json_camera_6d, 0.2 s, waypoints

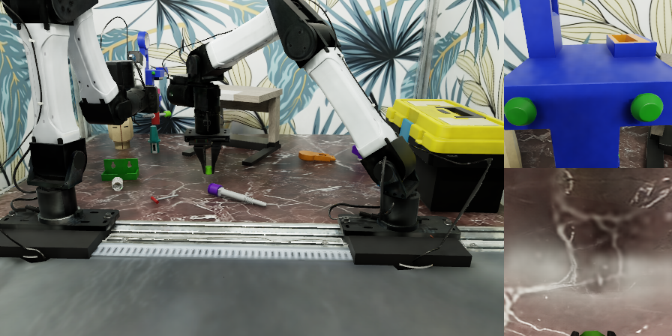R -103 0 959, -1 94 33, 100 0 4, 16. L -276 -195 1085, 10 -31 95, 100 3 -9, 26. Camera 354, 0 -95 -32
{"right": {"position": [-0.103, 0.000, 0.959], "rotation": [-0.043, -0.333, 0.942, 0.999, -0.003, 0.044], "gripper": 0.016}, "left": {"position": [-0.276, -0.195, 1.085], "rotation": [0.003, -0.950, -0.311, 0.995, 0.033, -0.091], "gripper": 0.026}}

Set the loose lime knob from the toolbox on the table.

{"right": {"position": [-0.102, 0.016, 0.964], "rotation": [-0.043, -0.338, 0.940, 0.999, 0.001, 0.046], "gripper": 0.000}, "left": {"position": [-0.276, -0.195, 1.085], "rotation": [0.003, -0.950, -0.311, 0.995, 0.033, -0.091], "gripper": 0.000}}
